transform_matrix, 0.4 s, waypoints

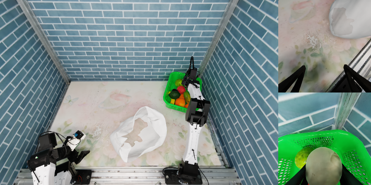R 655 -470 97, 71 -31 -63, -42 -91 -3, 58. L 134 252 112, 50 -44 -74, -66 -75 0, 94. Camera -115 -55 880, 64 -1 -77, 0 -100 1
right matrix: 0.562 -0.424 0.711 0.655 -0.290 -0.905 -0.310 -0.470 0.775 -0.032 -0.632 0.097; gripper: 0.058
left matrix: 0.556 -0.661 0.504 0.134 -0.491 -0.751 -0.442 0.252 0.670 -0.002 -0.742 0.112; gripper: 0.094

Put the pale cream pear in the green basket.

right matrix: 0.527 -0.470 0.708 0.660 -0.334 -0.881 -0.336 -0.481 0.782 -0.059 -0.621 0.057; gripper: 0.023
left matrix: 0.556 -0.661 0.504 0.134 -0.491 -0.750 -0.443 0.251 0.670 -0.001 -0.742 0.112
